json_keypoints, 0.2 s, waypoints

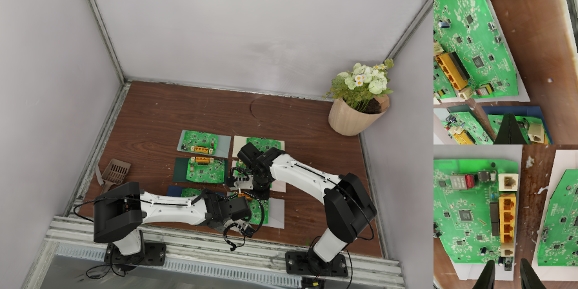R 220 -107 56, -1 -2 -100, 100 -9 -1, 28. L 145 6 46, 36 -17 -92, -79 47 -40, 2. Camera -149 36 959, 54 2 -84, 5 -100 2
{"right": {"points": [221.0, -104.2, 175.6, 196.1, -104.4, 55.8, 243.9, -108.7, 55.5]}, "left": {"points": [101.2, 27.2, 155.7, 136.1, 11.6, 41.4, 153.3, 1.4, 50.1]}}

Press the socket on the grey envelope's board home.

{"right": {"points": [221.0, -104.2, 175.6, 195.9, -104.4, 55.8, 244.0, -108.8, 55.5]}, "left": {"points": [102.9, 9.9, 152.0, 145.8, -8.1, 40.9, 162.9, -17.8, 51.2]}}
